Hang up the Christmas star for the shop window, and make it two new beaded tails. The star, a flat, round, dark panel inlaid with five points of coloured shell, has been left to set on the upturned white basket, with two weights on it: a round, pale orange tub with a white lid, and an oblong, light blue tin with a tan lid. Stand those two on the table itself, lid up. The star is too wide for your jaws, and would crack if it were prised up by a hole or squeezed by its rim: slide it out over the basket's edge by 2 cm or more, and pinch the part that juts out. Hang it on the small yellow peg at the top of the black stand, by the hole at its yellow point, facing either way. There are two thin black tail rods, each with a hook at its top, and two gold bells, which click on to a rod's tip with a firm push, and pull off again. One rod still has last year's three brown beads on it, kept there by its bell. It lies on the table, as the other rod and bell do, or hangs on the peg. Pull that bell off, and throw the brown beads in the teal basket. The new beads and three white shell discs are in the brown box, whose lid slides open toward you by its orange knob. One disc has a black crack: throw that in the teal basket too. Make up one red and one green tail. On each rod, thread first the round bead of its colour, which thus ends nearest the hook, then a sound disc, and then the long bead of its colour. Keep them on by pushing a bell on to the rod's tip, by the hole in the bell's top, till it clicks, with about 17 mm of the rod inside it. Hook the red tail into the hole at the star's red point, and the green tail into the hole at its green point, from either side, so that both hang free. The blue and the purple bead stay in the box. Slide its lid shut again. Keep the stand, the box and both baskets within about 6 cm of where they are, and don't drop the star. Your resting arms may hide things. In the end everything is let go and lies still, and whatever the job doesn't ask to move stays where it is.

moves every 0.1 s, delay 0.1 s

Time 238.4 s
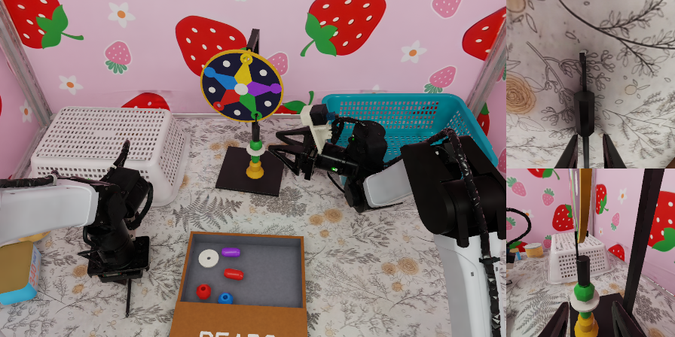C546 R514644407408497538538502592044 L444678345500600502599499513024

R513482491 L498505493
R513483492 L498505493
R510483492 L499504494
R507483493 L499502497
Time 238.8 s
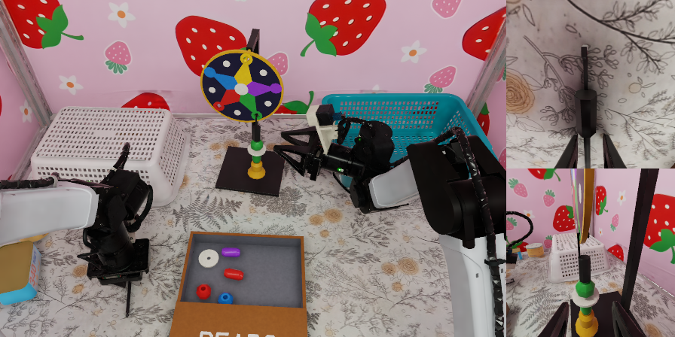C546 R517643406408497538538502592044 L444679344500600501599500513024

R504484493
R504484494
R504485494
R503486496
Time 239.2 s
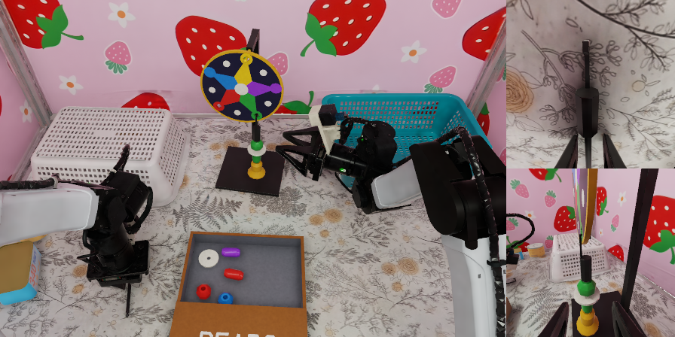C546 R517642405407496538538501593044 L444680343500600500599500513024

R502491498
hold
R500504500
R500504500
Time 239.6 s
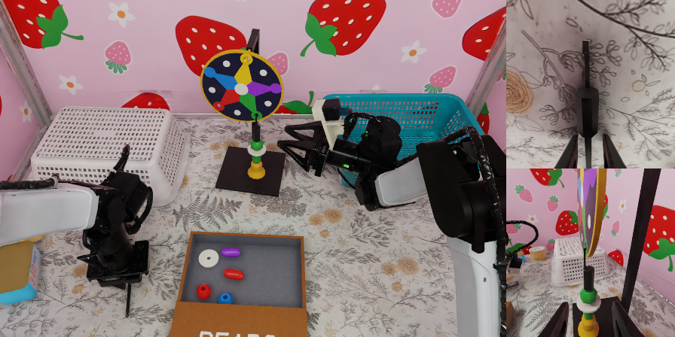C546 R518638404407495537537500593044 L444680343500600500599500513024

R500503500
R500503501
R500503501
R500503501
R500503501
R500502501
R500502501
R500502501 L499500500
R500502501 L497500500
R500502501 L497500500
R500502500 L498500501
R500502501 L498500501
